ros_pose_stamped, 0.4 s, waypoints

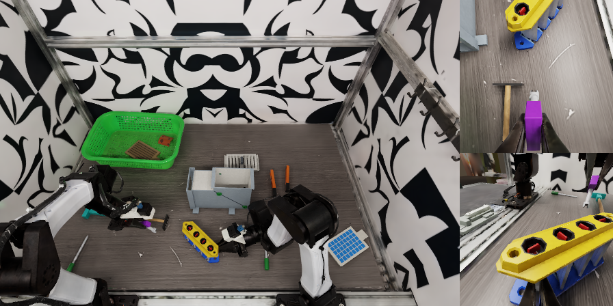R 161 -25 34, -31 94 -17, 95 31 1, 4. L 223 210 92, -9 -57 -81, -99 15 0, 14. Camera -108 -57 884, 62 -1 -79, -1 -100 1
right_pose: {position: {x: 0.1614, y: -0.0245, z: 0.0344}, orientation: {x: -0.445, y: -0.622, z: -0.382, w: 0.519}}
right_gripper: {position: 0.0036}
left_pose: {position: {x: 0.2228, y: 0.2097, z: 0.0920}, orientation: {x: 0.619, y: -0.724, z: 0.199, w: 0.231}}
left_gripper: {position: 0.0137}

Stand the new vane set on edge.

right_pose: {position: {x: 0.1611, y: -0.0247, z: 0.0343}, orientation: {x: -0.445, y: -0.622, z: -0.382, w: 0.519}}
right_gripper: {position: 0.0000}
left_pose: {position: {x: 0.2125, y: 0.2265, z: 0.0742}, orientation: {x: 0.678, y: -0.600, z: 0.331, w: 0.265}}
left_gripper: {position: 0.0000}
